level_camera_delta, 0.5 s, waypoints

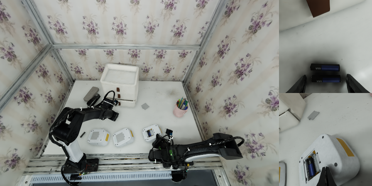R 155 819 304, -14 48 87, 90 42 -8, 0. L -178 868 486, 20 89 41, 89 0 -45, 60. Camera 882, 3 77 64, 100 -3 0

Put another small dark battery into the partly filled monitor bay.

R500500500498500500500 L501502500500500500501
